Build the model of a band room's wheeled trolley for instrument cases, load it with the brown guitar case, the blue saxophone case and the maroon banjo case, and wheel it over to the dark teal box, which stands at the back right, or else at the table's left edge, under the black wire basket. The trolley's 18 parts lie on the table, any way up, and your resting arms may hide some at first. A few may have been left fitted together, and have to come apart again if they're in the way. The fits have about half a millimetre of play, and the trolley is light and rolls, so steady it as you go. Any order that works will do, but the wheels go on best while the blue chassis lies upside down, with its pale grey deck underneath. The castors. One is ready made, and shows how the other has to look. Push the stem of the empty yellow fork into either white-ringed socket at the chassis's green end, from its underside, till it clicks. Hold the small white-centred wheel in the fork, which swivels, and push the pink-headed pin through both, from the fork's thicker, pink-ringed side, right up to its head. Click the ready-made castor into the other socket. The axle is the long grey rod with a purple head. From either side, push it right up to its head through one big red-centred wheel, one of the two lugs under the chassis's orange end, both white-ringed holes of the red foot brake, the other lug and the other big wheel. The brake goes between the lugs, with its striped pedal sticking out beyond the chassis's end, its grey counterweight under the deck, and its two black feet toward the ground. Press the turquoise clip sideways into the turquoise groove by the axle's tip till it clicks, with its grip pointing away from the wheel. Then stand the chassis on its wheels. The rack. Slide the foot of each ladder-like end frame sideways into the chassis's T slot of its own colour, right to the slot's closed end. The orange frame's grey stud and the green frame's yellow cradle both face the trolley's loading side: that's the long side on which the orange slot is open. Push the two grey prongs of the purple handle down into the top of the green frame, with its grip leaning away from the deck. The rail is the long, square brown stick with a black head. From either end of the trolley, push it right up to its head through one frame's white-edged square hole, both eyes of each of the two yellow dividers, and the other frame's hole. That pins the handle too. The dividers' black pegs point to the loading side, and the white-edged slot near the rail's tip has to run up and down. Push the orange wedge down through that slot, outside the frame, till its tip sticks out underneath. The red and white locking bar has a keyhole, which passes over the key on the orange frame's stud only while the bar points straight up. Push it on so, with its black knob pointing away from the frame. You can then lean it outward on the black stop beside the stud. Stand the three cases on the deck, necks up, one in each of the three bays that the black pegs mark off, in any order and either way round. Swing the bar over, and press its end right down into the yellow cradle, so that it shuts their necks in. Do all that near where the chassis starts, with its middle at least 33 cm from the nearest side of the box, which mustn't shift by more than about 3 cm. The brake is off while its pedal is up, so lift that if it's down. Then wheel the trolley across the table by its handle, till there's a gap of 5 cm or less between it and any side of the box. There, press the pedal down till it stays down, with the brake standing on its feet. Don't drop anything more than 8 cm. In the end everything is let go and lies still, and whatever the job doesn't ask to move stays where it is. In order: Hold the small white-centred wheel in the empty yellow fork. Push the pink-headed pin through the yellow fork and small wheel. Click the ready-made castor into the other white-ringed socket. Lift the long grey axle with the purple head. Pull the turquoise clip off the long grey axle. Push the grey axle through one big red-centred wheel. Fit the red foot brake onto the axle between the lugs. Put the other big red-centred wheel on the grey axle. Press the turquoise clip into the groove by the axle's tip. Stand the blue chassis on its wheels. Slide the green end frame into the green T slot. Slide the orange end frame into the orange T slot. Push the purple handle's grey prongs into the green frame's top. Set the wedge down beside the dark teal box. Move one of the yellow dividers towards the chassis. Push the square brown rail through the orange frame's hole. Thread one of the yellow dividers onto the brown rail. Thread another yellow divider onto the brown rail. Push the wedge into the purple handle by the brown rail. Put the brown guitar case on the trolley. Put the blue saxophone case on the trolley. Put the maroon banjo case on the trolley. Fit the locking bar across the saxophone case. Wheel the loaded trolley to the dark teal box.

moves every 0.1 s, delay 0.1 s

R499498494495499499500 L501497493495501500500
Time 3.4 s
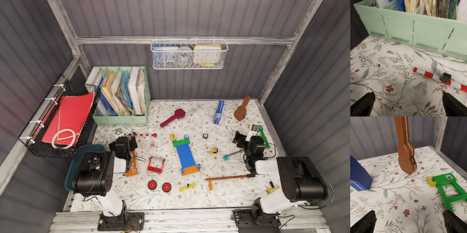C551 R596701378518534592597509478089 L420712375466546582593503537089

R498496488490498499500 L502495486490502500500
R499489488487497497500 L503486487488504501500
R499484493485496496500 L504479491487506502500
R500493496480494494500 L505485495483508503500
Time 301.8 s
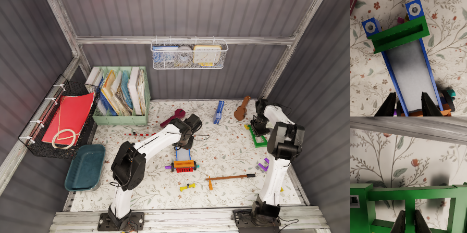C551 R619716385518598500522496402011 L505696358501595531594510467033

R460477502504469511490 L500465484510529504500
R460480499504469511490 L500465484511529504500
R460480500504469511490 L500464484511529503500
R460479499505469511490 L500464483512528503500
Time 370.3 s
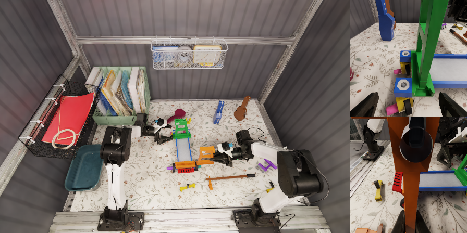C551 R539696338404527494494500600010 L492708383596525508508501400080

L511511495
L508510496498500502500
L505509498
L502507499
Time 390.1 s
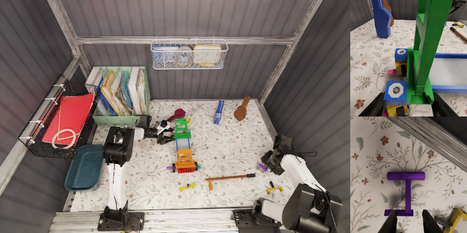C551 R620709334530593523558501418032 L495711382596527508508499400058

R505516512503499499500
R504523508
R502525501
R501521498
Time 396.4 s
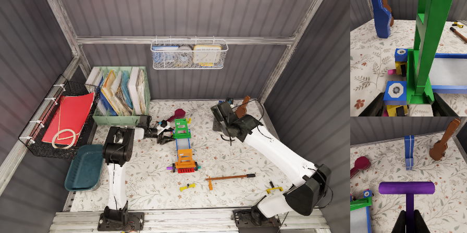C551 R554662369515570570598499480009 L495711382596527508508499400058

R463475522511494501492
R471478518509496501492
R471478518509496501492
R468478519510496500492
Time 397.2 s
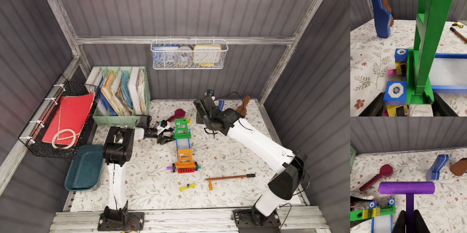C551 R532657379504564577600500494009 L495711382596527508508499400058

R458479517511494502492
R457479516511495502492
R459480515511495503492
R463484513510496503492
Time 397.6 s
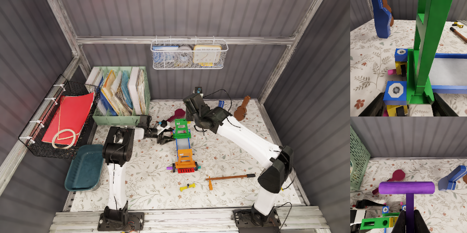C551 R517655384496558581600501504009 L495711382596527508508499400058

R469487511510497503492
R474488510509498503492
R479487508508499503492
R485489506507500503492
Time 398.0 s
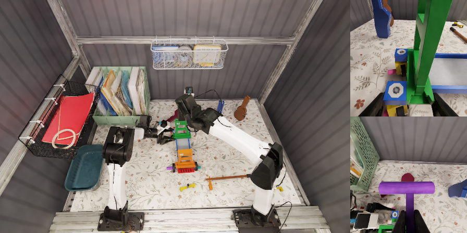C551 R509656386492555583600501509009 L495711382596527508508499400058

R490492504506501502492
R493494503505501502492
R494499502504501501492
R495503501503501500492
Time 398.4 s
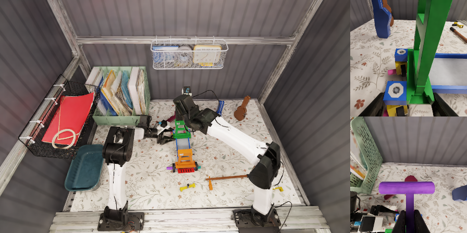C551 R508655387491553584600503509009 L495711382596527508508499400058

R495506500
R495504500503501500492
R495500501503502500492
R496496501503502501492
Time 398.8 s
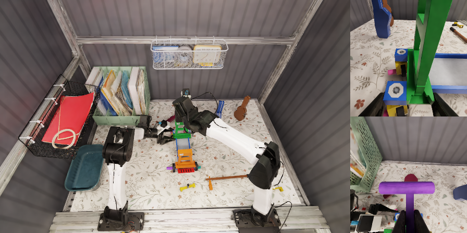C551 R507659387491554583599501510009 L495711382596527508508499400058

R496494502504502501492
R497494502504502501492
R497494502504502501492
R497495501503501501492
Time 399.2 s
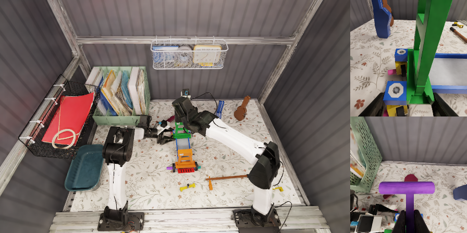C551 R507658387491553584600502509009 L495711382596527508508499400058

R498497501
R499498501
hold
hold
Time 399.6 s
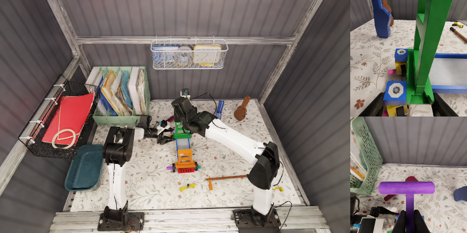C551 R506657387492551585600502508009 L495711382596527508508499400058

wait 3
R501500499
R502500499
R503502499
R504504498
R505506497
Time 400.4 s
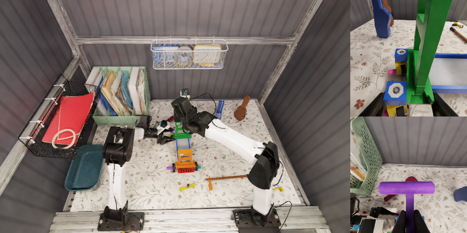C551 R506658387492551585600502509009 L495711382596527508508499400058

R505504497
R504499498
R504494498
R505494497
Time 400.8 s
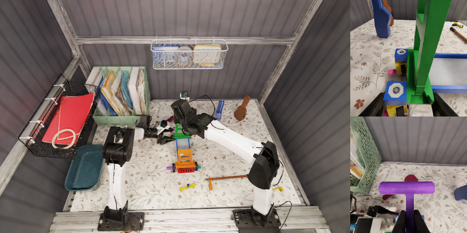C551 R506661387492552585600501509009 L495711382596527507508499400058

R505495497
R505494497
R505495497
R504495498
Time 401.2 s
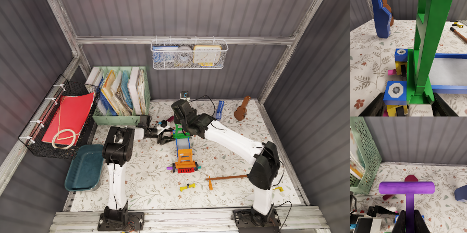C551 R506661387492552585600501509009 L495711382596527507508499400058

R503495499
R502496499
R501498499
hold
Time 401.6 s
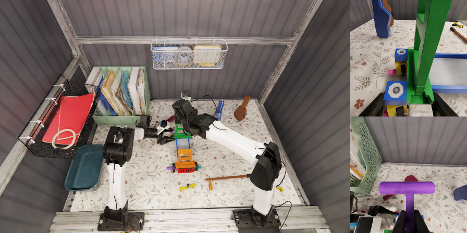C551 R507659387491551586600502509009 L495711382596527507508499400058

R499502499
R499502499
hold
hold
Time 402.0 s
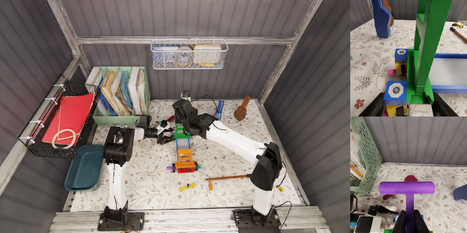C551 R507659386491551585600502509009 L495711382596527507508499400058

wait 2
R500499501500501499492
R501498502
R501499503
R500499503
R499499503
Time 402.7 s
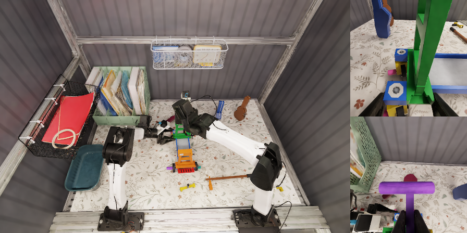C551 R507660386492552585600501509009 L495711382596527507508499400058

R499499503
R499499503
R499499503
R499499503
R499499503
R499500503
R499502502
R500503502
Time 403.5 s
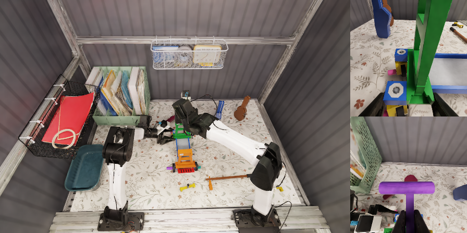C551 R507659386492552585600502509009 L495711382596527507508499400058

R500503502
R500503502
R499502501
hold
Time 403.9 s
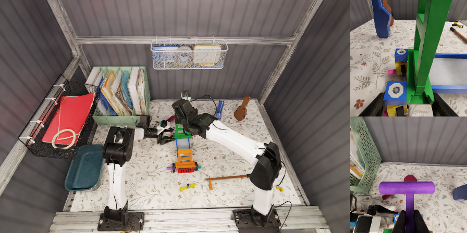C551 R507660386492552585600501508009 L495711382596527507508499400058

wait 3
R500500500
R500501500
R500503500
R500505500
R500507500
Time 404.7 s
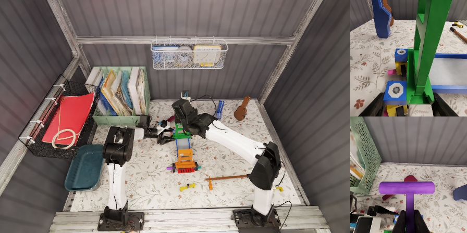C551 R507659387492551586600502508009 L495711382596527507508499400058

R500509500
R501513499
R502516498
R502515498
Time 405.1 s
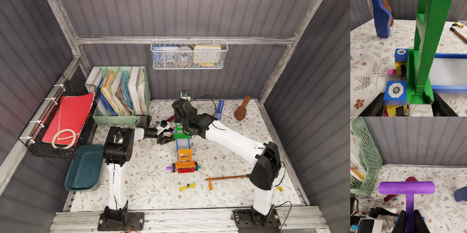C551 R506660387492550586600502508009 L495711382596527507508499400058

R502511498
R502508498
R502508498
R502508498
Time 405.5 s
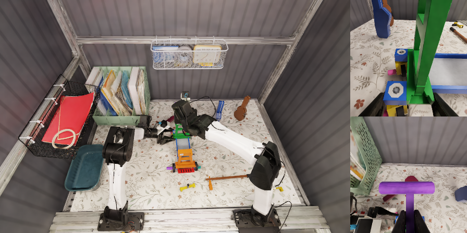C551 R506661387492550586600502508009 L495711382596527507508499400058

R502508498
R502507498
R502507497
R502507497498500498492
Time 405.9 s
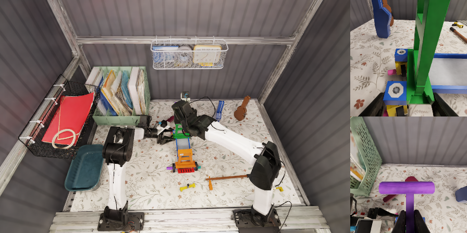C551 R506661388492549587600503508009 L495711382596527507508499400058

R502507496497499498492
R502507496497499498492
R502507496497499498492
R502507496497499498492
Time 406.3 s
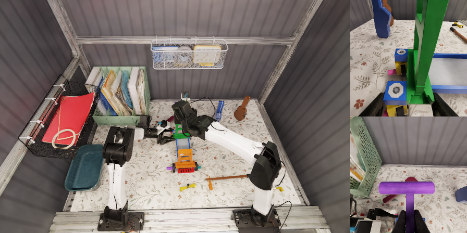C551 R506661388492549587600503508009 L495711382596527507508499400058

R502507497497499497492
R502507497497500497492
R501506498498500498492
R501505498
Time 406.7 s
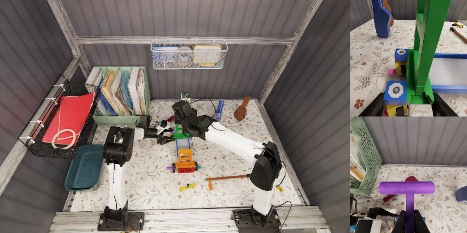C551 R506661387491549587600503508009 L495711382596527507508499400058

R501505499
R502504498498500497492
R503503498498501496492
R503499499498501496492
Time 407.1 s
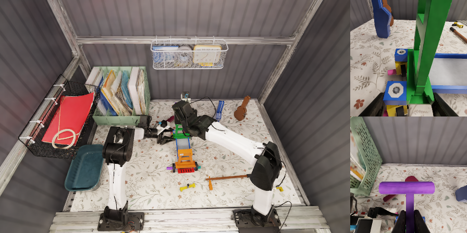C551 R507661387492550586600503508009 L495711381596527507508499400058

R502495501499501496492
R499490503500502498492
R494482507503502501492
R495482508504502503492
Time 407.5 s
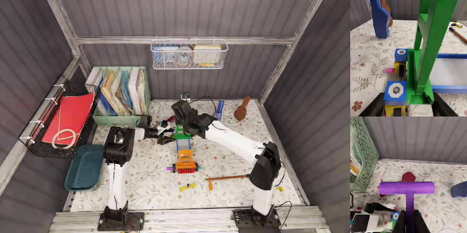C551 R508662386495555583600497508009 L496711381596527507507499400058

R496483508506502504492
R496482508506502505492
R496482507506502505492
R496483508506502505492
R496482507506502505492
R496483507506502505492
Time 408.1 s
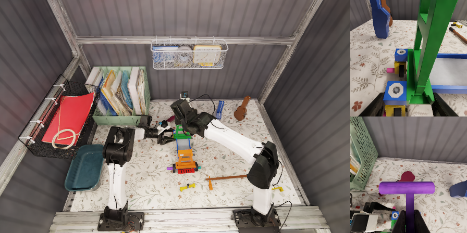C551 R508662386495555583600496508009 L496711381596527507507499400058

R496483507506502505492
R497485506506501505492
R496488506505501505492
R497492504504500504492
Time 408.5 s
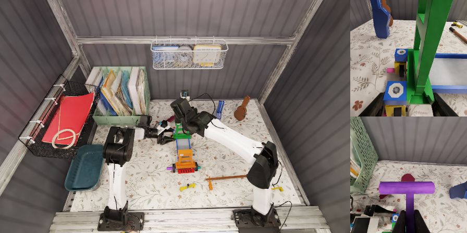C551 R507659387495552585600499507009 L495711381596527507508499400058

R498495502502500502492
R499497500
hold
hold
